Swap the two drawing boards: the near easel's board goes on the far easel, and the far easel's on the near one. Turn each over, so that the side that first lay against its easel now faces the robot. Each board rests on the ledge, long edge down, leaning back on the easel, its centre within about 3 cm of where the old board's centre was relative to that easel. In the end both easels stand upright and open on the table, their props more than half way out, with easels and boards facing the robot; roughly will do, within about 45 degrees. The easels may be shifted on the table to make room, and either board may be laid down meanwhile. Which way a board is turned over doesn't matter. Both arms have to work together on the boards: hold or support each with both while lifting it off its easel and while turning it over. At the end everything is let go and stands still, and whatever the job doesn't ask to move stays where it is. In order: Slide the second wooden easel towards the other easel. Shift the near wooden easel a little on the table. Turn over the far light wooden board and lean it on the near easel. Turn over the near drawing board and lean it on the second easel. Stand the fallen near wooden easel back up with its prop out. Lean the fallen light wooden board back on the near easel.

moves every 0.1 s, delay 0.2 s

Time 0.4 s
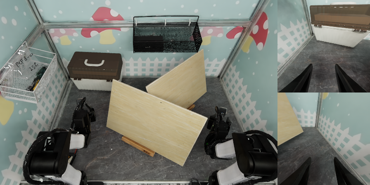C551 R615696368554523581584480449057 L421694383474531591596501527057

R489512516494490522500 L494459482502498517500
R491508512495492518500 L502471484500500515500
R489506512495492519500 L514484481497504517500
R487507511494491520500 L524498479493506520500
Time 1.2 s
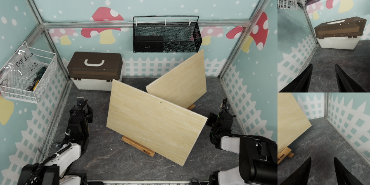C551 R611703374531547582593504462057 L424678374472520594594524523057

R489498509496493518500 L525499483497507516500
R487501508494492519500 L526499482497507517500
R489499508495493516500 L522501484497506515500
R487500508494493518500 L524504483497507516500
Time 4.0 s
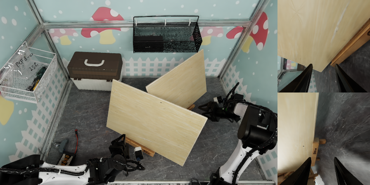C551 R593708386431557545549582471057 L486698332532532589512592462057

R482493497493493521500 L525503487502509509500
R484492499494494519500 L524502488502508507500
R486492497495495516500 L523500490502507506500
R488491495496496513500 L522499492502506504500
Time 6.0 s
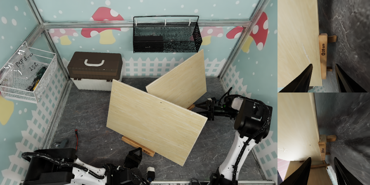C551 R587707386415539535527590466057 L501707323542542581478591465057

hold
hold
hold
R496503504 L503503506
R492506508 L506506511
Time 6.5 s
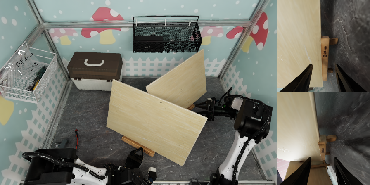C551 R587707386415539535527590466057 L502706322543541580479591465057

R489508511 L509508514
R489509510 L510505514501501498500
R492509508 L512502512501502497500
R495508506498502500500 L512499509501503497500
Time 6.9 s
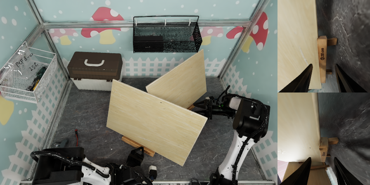C551 R584708389415539535528591469057 L503710325541542581478591464057

R496509505497502501500 L511499508501503498500
R497508502497502501500 L508498506501502498500
R496509502497501501500 L507500506
R495508502 L506501507
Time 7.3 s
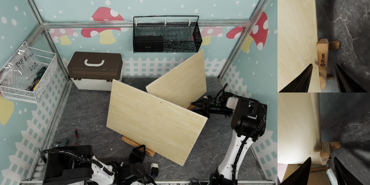C551 R582709391415539535528590468057 L506711328542541581479591464057

R495507502 L505502508
R497506502498501500491 L504501506500502500491
R499504501498501500491 L503499503500502500491
R500504500498502500482 L502498501500502500482
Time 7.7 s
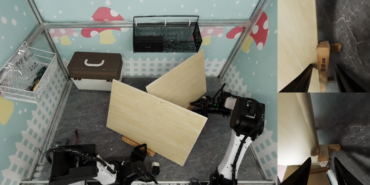C551 R581710392414539534528590467053 L507711329542541581479591464053

R501504499498502500482 L502499501500501500482
R501504499498501500482 L501499501501501500482
R500504498498501500482 L501499502501501500482
R500503498498501500482 L500499501500501500482
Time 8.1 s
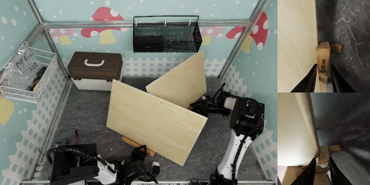C551 R581710392415539535527590467028 L507711329543541580479591464028

R500501498499501500486 L499499502500500500486
R500501498499501500491 L499499501501500500491
R500501498499500500491 L499499501501500500491
R500501498499500499491 L499499501501500500491
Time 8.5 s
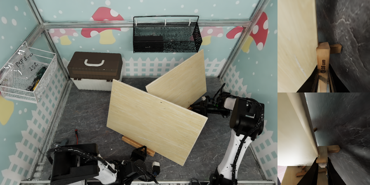C551 R581711392415538535527590467021 L508711330544541580479591464021

R500501498
hold
hold
hold
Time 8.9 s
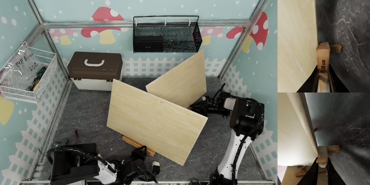C551 R581711392415538535527590467021 L508711330544541580479591465021

hold
hold
L495499497500496500490
L491499495500493500490
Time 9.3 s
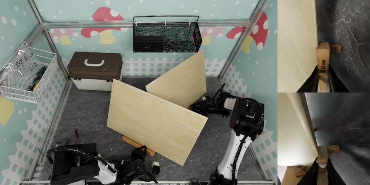C551 R581711392415538535527590467021 L507711330544541580479591465021

R498501498499501499490 L481499490500486500490
R495501498499502499490 L472499486500480500490
R488501495499506500490 L470499487500478500490
R480501494499509500490 L469499491500478501490
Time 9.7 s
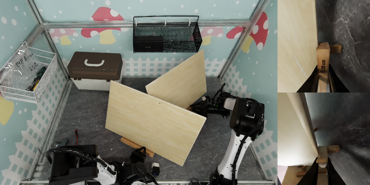C551 R580711392415538536527590467021 L505711326540541582481591464021

R473501494499511500490 L469499495501478500490
R469500499499512500490 L468498496501479500490
R467500502500515500490 L467498496501480500490
R465499502500517500490 L467498496502480500490
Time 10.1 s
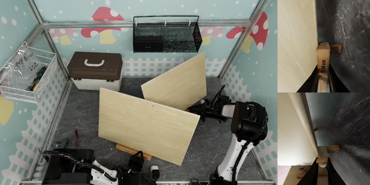C551 R573711387418539543524590464021 L501711323527542587487591461021

R463499502500520500490 L467498495502481501490
R461499503500522500490 L468498495502482501490
R461499503500524500490 L469498496502483501490
R462499503500525500490 L470498497502484501490
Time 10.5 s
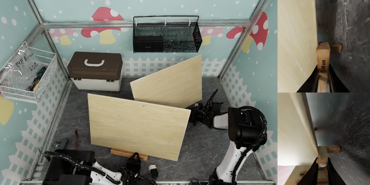C551 R560711383425539553519590461021 L496711320514542590493591459021

R464500504500526500490 L475497498502487501490
R468500504500525500490 L480497498502491501490
R479500505499520500490 L485497497502494501490
R484500504499518501490 L490497497501497501490
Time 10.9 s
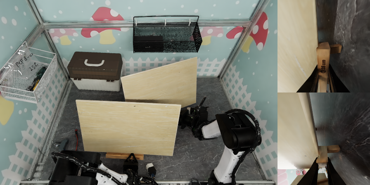C551 R546711381437540567512590458021 L490711320503541591498591459021

R487501503499515501490 L494497497
R487501503499514501490 L495497497
R488501502499511501490 L495497497
R491501503499509501490 L495497497
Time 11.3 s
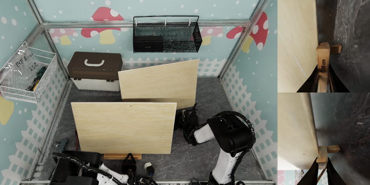C551 R539711380448540575506590457021 L489711320502541591499591459021

R494501503500507500490 L496497499
R495501503500506500490 L497497500
R494501503500506500490 L497498501
R493501503500506500490 L497498501
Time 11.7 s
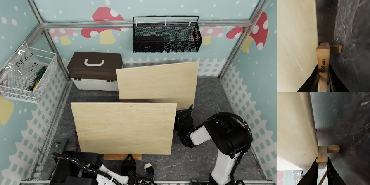C551 R536711380452540578504590456021 L489711319502541591500591459021

R492501503500505500490 L497499501
R495501504500504500490 L497499501
R497501505 L498499501
R498501506 L498499501
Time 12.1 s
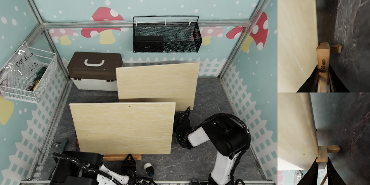C551 R534711379456540580502590456021 L488711319501541591501591459021

R498501506 L498499501
R499501506 L498499501
R499501506 L498499501
R499501505 L498499501
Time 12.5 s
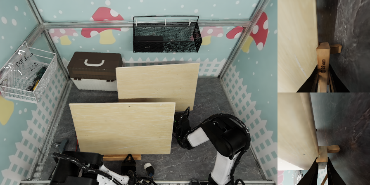C551 R534711379456540580502590456021 L488711319501541591501591459021

R499501504 L498499501
R499501504 L498499501
R500501503 L498499501
L498499501
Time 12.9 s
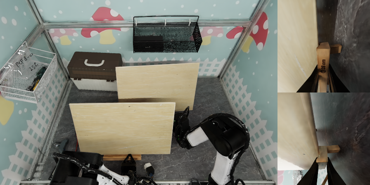C551 R534711380456540581502590456021 L488711319501541591501591459021

hold
hold
hold
hold
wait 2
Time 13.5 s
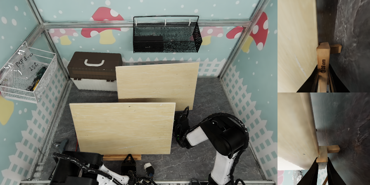C551 R533711381457540581502590456021 L488711319501541591500591459021

hold
hold
hold
hold
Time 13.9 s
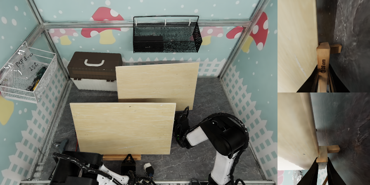C551 R533711381457540581502590456021 L488711319501541591499591459021

R501501500500500500536
R501501500500500500536
R500498501500500501523
R498490502503499502500
R498489502503499502500
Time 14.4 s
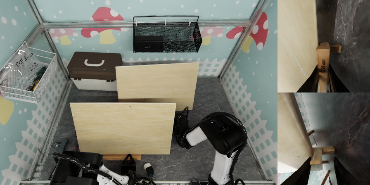C551 R534714380458543580503588454055 L488711319501541591499591459021

R498490502503499502500
R497490502503499502500
R497490502503499502500
R502486493503499502500
R507483485503500502500
R522485487502498503500
R534492494500496503500
R543497501499495503500
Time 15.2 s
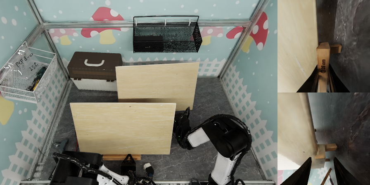C551 R537709377456540580501590456055 L488711319501541591499591459021

R528500498499494501500
R521498494500490502500 L506499500
R522499492499488503500 L510499501
R533500493498488504500 L515499501
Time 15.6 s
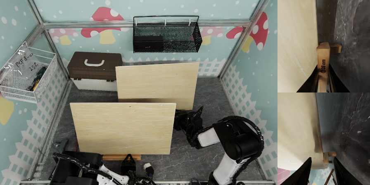C551 R550707380454538580497589455055 L488711319501541591499591459021

R524501493498491502500 L515499501
R519501490497489503500 L521498503
R519500491495488505500 L526499504
R531498494494490506500 L533499506
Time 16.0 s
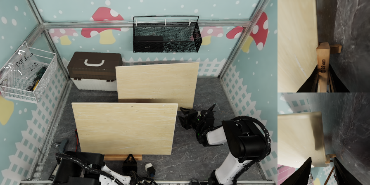C551 R561706380451538579495589454055 L490711319501541591498591459021

R523497497495492505500 L528499504
R518494495493491507500 L529499506
R518494494490490509500 L531499507
R523493495488492510500 L534499509
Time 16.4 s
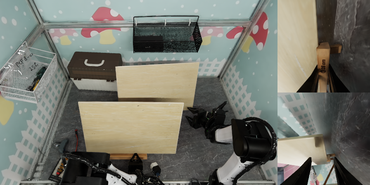C551 R572705381446538575490586450055 L497711320500541591497591459021

R523493496487494511500 L536500509
R512496493486493511500 L534500509
R505498491485493511500 L532500508
R502500492487494510500 L529500507
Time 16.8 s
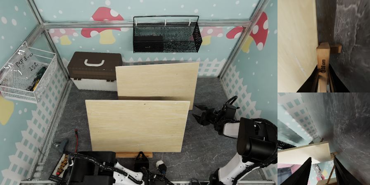C551 R583701383442539571483580442055 L504711323500541591497591459021

R501501492487495510496 L525500506
R502503493487496509500 L522500506500501497490
R501504495488497508500 L521501506500501497490
R500505496488497508500 L521501506500501496490
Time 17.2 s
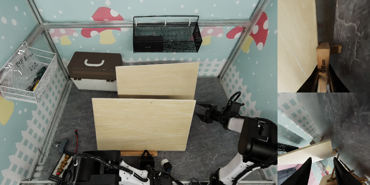C551 R585698383437541566479573435052 L509711324500540592496591460021

R499507495488497508500 L521501505499501496490
R500506496489497508500 L521501505499501496490
R500506495491497507500 L519501504499500496490
R498507494493498506500 L517501503499500496490
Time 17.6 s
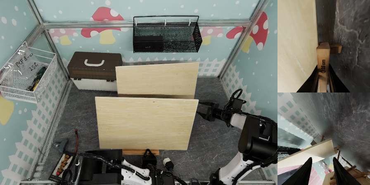C551 R586697384434542562476567430052 L512711326500540592495592460021

R497507494495498505500 L514501502499500496490
R496507495496498504500 L513501502499500495490
R496507495496498504500 L512501502499500495490
R496507495496498504500 L512501502499500495490
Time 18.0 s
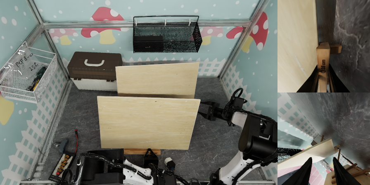C551 R586697383434543561475565428052 L513711326500540592495592460021

R497506496497498503500 L510501501499501496490
R498504498 L508501500499501497490
L505501500
L503501500
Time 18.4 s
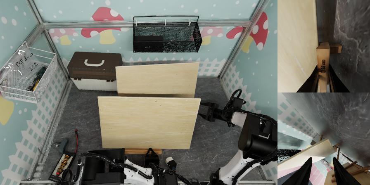C551 R585699382431543559474561425052 L515711326501540592497592460021

R501499501 L502500500
R501499501
hold
hold
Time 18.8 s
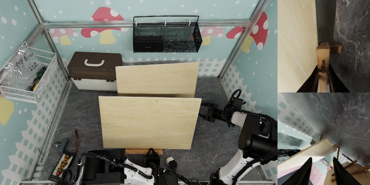C551 R585698382431542559474561425052 L516711326501540592497592460021

hold
L501500499500500499536
L501500500500500499536
L500503499498500499523
L498509497495500500500
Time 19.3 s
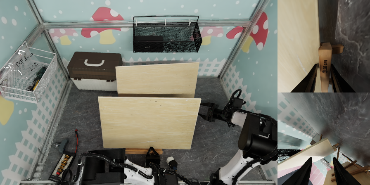C551 R585698382431542559474561425052 L517709327501537593498593463056

L497510496495500501500
L497510497495500501500
L497509497495500501500
L497508497496500501500
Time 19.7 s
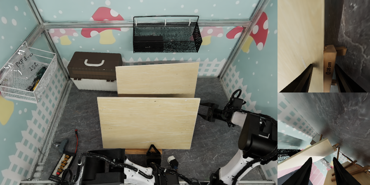C551 R585698382431542559474561425052 L517709327501537593499593463056

R501499502499500501494 L498502489498501502500
R501498503498500502494 L500495481
R501496504496500503500 L491484478497496497500
R500496503494500505500 L482476478494491491500
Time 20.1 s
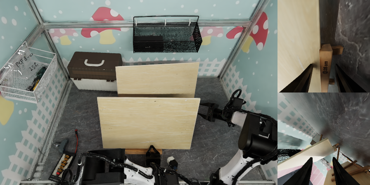C551 R586698383431542559474562425047 L516710325501540592498592460056

R500496503492501506500 L468473486492485487500
R500496502491501507500 L460470493490482484500
R499496501490501508500 L459470497490481482500
R499496501490501509500 L458473499490480483500
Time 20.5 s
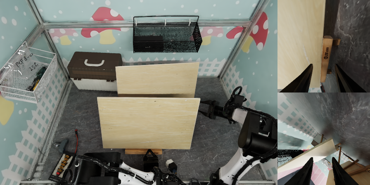C551 R587696386430542557473559424047 L510704319497547588512588454056

R499496501490501509500 L455479501489480485500
R499497501489501509500 L454482501489480486500
R499496501489501509500 L453484500489480486500
R499496501489501509500 L455483500489480486500
